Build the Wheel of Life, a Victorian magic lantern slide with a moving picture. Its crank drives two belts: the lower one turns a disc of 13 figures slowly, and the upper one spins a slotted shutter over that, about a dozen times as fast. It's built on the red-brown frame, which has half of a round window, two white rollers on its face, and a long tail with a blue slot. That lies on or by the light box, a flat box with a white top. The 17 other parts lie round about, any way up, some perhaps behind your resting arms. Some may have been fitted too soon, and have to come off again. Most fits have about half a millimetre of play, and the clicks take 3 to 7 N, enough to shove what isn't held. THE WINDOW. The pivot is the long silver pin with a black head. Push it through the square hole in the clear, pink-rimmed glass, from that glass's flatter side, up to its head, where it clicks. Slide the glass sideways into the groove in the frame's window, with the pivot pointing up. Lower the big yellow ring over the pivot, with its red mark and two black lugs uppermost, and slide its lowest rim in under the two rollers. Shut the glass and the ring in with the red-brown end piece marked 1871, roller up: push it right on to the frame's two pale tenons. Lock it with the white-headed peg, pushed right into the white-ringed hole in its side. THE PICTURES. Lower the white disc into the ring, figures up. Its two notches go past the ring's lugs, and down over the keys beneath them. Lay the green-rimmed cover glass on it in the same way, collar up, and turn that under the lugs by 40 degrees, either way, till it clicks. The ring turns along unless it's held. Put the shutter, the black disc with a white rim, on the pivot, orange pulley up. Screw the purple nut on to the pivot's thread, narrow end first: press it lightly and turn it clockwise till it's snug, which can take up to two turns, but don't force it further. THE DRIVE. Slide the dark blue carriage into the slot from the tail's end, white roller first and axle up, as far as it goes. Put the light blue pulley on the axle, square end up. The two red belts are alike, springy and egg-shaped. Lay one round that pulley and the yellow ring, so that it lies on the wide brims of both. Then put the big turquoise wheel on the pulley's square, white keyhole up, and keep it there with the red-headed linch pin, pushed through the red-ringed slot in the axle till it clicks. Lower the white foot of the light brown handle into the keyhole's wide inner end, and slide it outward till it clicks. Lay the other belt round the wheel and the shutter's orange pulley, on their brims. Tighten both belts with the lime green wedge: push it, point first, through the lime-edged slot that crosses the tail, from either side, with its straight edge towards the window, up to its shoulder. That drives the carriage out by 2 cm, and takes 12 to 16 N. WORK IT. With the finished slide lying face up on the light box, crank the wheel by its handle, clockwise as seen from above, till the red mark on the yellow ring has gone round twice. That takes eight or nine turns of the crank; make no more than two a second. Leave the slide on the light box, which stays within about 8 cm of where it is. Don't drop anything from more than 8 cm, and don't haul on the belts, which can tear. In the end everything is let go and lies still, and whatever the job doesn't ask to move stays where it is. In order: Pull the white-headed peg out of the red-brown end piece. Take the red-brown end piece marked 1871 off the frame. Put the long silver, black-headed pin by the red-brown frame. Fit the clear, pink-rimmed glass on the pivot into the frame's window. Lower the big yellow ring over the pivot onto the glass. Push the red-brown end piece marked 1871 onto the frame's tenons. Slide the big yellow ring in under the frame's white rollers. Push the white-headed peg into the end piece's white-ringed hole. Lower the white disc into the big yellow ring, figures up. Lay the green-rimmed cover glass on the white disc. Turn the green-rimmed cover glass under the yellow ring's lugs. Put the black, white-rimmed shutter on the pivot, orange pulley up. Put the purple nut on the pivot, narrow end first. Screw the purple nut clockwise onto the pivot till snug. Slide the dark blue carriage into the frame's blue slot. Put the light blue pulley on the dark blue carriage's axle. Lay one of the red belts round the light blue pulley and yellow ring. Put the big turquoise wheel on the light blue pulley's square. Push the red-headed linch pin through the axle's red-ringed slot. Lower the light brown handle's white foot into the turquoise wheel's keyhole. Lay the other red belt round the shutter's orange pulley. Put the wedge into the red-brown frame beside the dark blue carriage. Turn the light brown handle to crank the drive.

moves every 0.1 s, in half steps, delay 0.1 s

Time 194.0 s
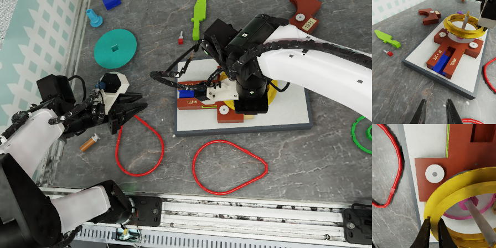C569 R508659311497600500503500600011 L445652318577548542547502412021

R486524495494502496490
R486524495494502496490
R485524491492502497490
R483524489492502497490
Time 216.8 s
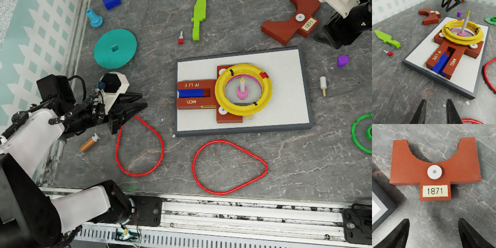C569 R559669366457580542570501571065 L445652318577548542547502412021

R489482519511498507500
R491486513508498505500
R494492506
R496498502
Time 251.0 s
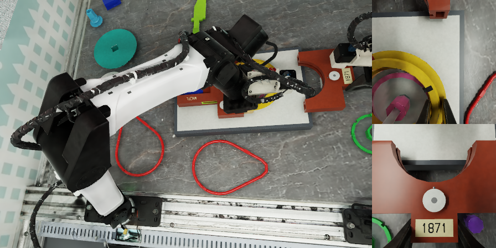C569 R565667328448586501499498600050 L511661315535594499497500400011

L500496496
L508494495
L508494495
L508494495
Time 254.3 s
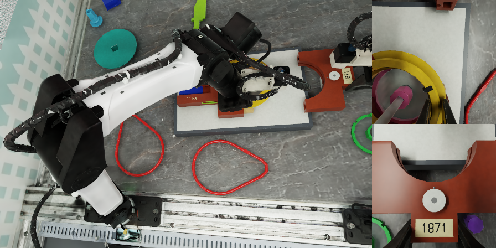C569 R565667328448586501499498600050 L508660315534594499499500400011

L484508497
L484510497
L486510497
L486510499
L486508499
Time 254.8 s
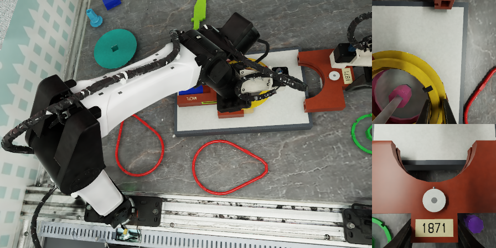C569 R565667328448586501499498600050 L508660315535594499498500400011

L486508499
L486508499
L488510499
L490508499
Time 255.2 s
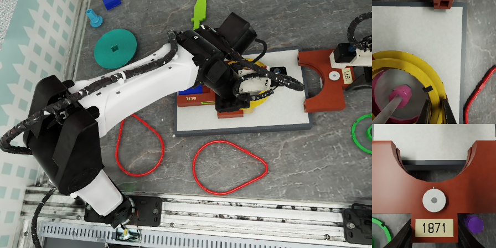C569 R565667328448586501499498600050 L507660315536593498498499400011

L492506499
L494506498
L498504496
L500502494
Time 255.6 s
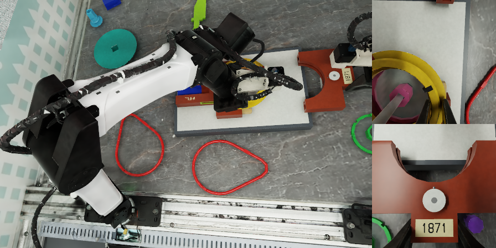C569 R565667328448586501499498600050 L506660315535594499499499400011

L502502496
L502502496
hold
L498502496
L496502496
L496502496
L494502494
L494502494
L494502494
L496502494
L496500496
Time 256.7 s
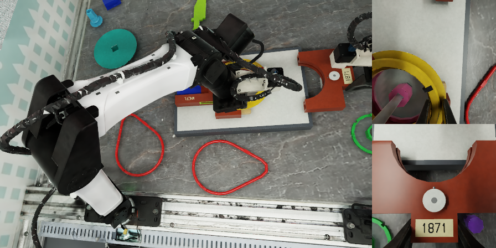C569 R565667328448586501499498600050 L506660315534594499499499400011

L496500496
L498500496
hold
hold
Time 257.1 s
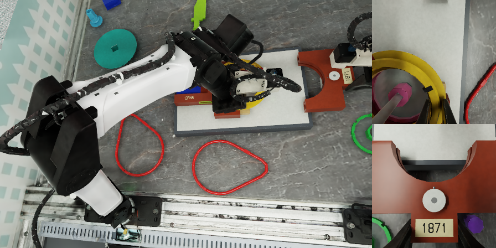C569 R565667328448586501499498600050 L505661315534594499499499400011

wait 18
L500500500500500500514
L502500500500500500509
L502500502502500498507
L509498509506502496500
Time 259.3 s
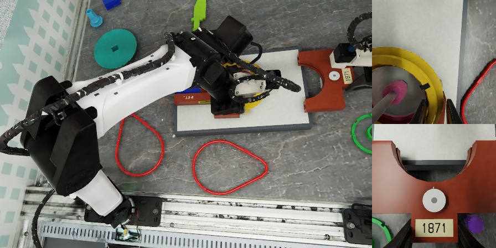C569 R565667328448586501499498600050 L504661313532595497500496400020

L509498509508502495500
L511496511508502495500
L511496511506502496500
L503480510506502496500
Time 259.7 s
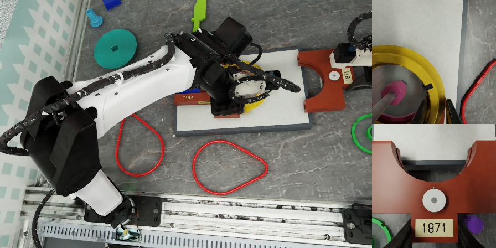C569 R565667328448586501499498600050 L504661313533594497500497400020

L494466506
L488452507
L486442505
L490456507
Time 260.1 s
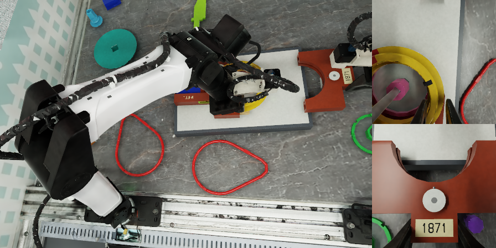C569 R565667328448586501499498600050 L503657313534594498500498400020

L495470508
L496484504
L498488504
L500486506
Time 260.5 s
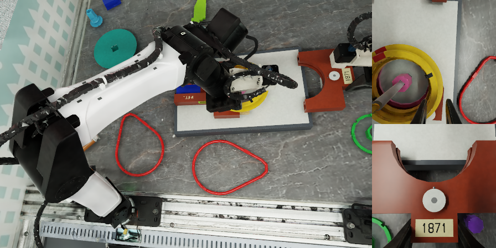C569 R565667328448586501499498600050 L502655313534594498499498400020

L503488508
L502492506
hold
hold
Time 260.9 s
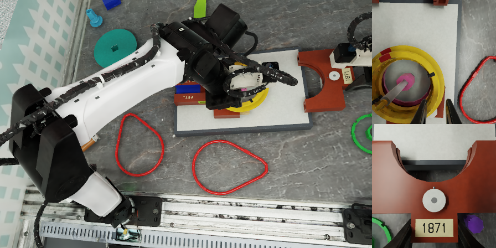C569 R565667328448586501499498600050 L503653314534594499499499400020

hold
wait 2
L488484497496510494509
L474468494491522489509
L451472509493522480528
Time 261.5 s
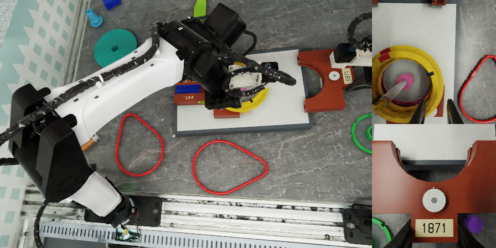C569 R565667328448586501499498600050 L501652314536593496496497400028

L435480520494518476523
L437492520496514476512
L435514510495512478522
L434530504495512478522
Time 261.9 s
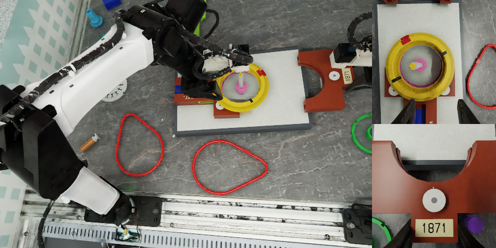C569 R565667328448586501499498600050 L490648322546588495493497400060

L432532507494510476512
L433532515500506474518
L441532516504504472517
L449536510504504474509
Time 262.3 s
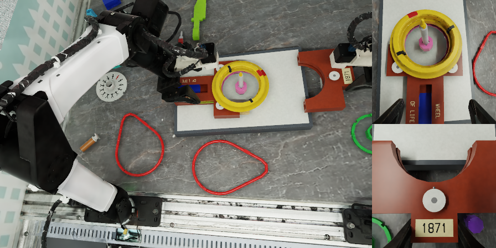C569 R565667328448586501499498600050 L477653326555583494494496400089

L464530504504506476500
L474528502504506478500
L482530497503506482500
L483534493499504484500
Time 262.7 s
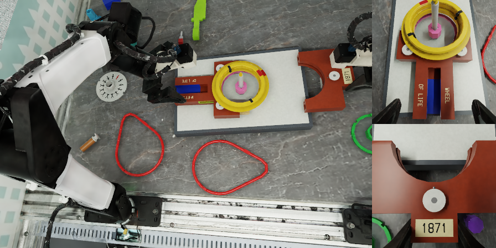C569 R565667328448586501499498600050 L470655329563578498495502400089

L485536493497504486500
L489536491495504488500
L493536488493504488500
L495534486491502489500
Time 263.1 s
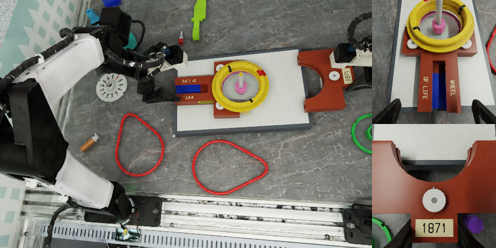C569 R565667328448586501499498600050 L466657331566575500495505400089

L493534484491502489500
L493536484491502491500
L497532482491502493500
L503528480489502493500
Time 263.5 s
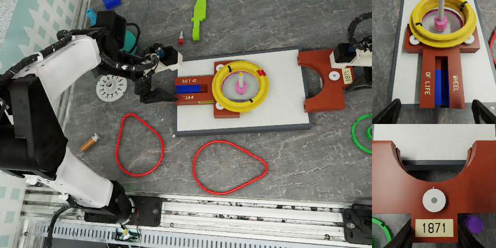C569 R565667328448586501499498600050 L464658332568573502495507400089

L505526480490502495500
L505526480488502495500
L505526480488500495500
L504526478488500495500
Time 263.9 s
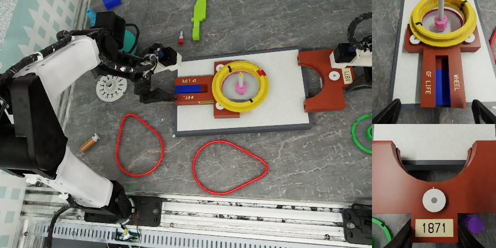C569 R565667328448586501499498600050 L464659332569572501494507400089

L505522482490500497500
L503512490494500498500
L502502498
hold
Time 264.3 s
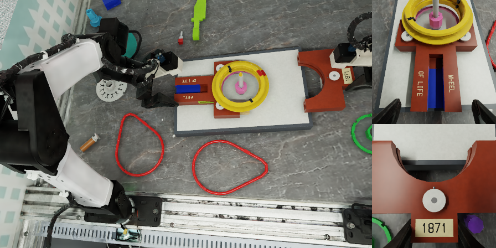C569 R565667328448586501499498600050 L465661330570571498494503400089

hold
L512512499
L520522501
L524528502
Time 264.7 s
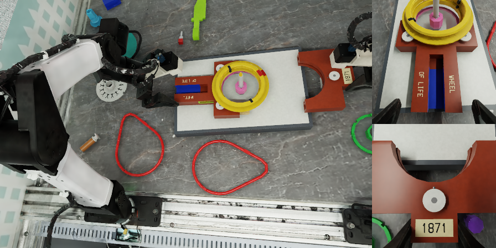C569 R565667328448586501499498600050 L465662330570571498495503400089

L524524502498498500500
L520518505
L516514505
L516512505
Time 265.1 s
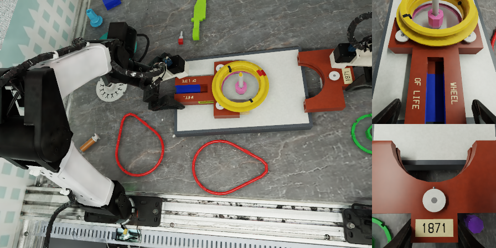C569 R565667328448586501499498600050 L468666329571571498495502400089

L518514503
L518514503
L516514501
L510510503
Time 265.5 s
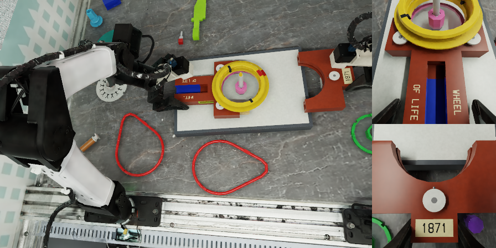C569 R565667328448586501499498600050 L471668329571571498495502400089

L506506504
L504504504
L502502502
hold
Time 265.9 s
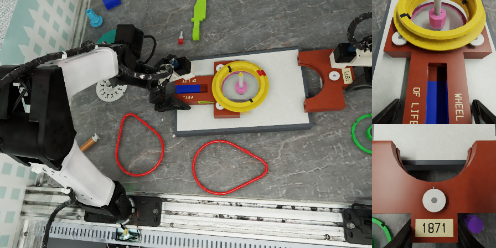C569 R565667328448586501499498600050 L471668330571571498496502400089

hold
hold
hold
hold
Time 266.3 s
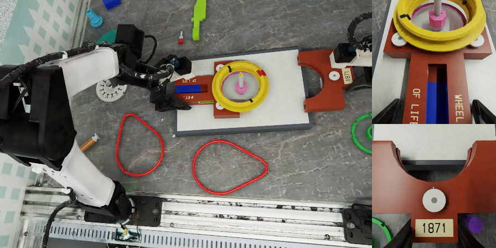C569 R565667328448586501499498600050 L471668330571571498495502400089

hold
hold
L498502500500500502460
L498502500500500502460
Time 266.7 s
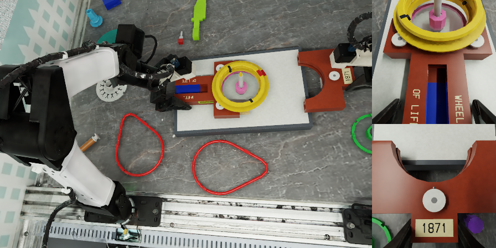C569 R565667328448586501499498600050 L471668329571571498496502400071

L498502502500500502460
L498502502500500502460
L498502502500500502460
hold
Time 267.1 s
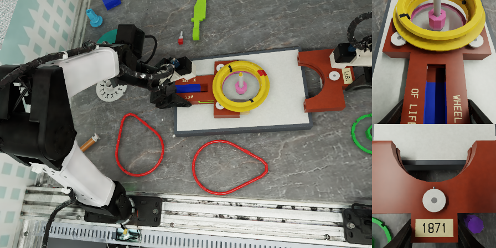C569 R565667328448586501499498600050 L471668329571571498496502400072

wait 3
R476502504500506500490
R454504507500510500490
R434506500500510500490
R426502497500510502490
R430494499504510502490
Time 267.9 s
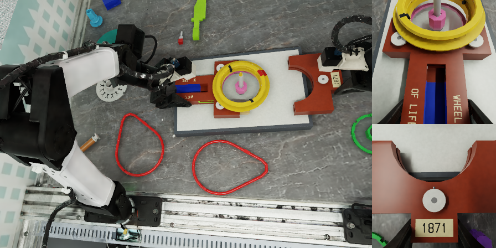C569 R557670327448586500500500600050 L471668329571571498495502400072

R436494498502508502490
R454496501502508500490
R464496504502508500490
R468496504502508500490
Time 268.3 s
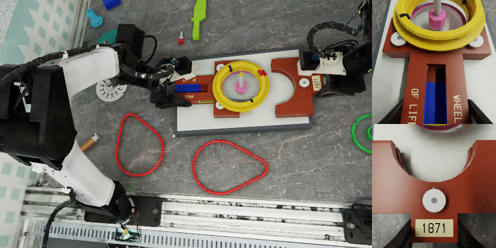C569 R548670326448585501501500600050 L472668330571571498495502400072

R476496502502506500490
R476496502
R478496501
R478496501
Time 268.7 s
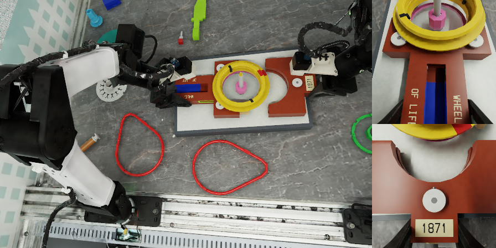C569 R544670326448585501502500600050 L472668330571571498495502400072

R484498501
R486498501
R484498503
R480498501
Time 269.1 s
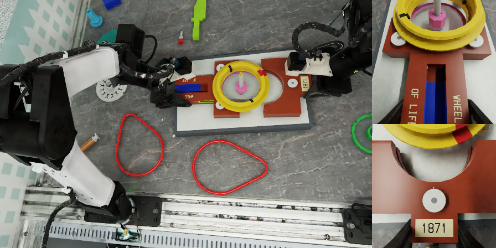C569 R542670326448585501503500600050 L472668330571571498495502400072

R478498501
R486498503
R492498505
R498498506
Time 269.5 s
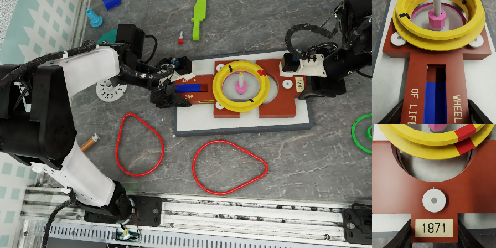C569 R539670325448585501502501600050 L472668330571571498495502400072

R498498506
R498498506
R498498506
R500498504
hold
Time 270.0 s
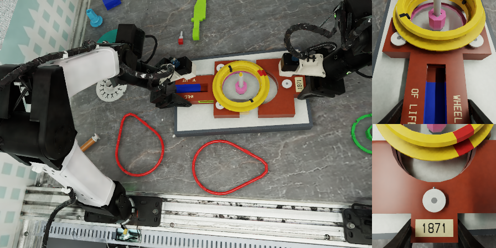C569 R539670326448585501503500600050 L472668330571571498495502400072

hold
hold
hold
hold
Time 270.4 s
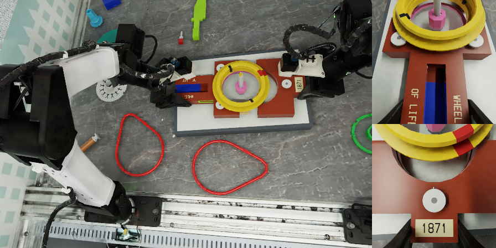C569 R539670326448585502504500600050 L472668330571571498495502400072

R498500500500500498508
R496500502
R496500502
R496500502
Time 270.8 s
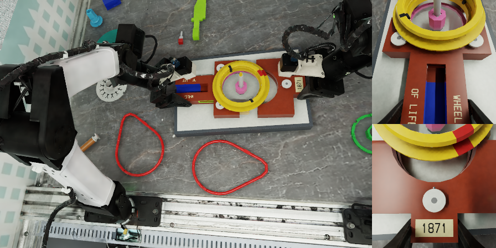C569 R539670326449586502504500600050 L472668330571571498495502400072

R496500502
R496500502
R496500502
R496500502
R496500502
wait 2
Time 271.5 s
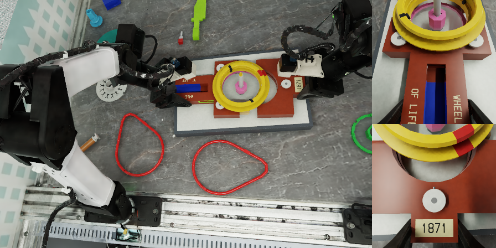C569 R539670326449586503504499600050 L472668330571571498495502400072

hold
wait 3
R500500504
R500502504
R500502502
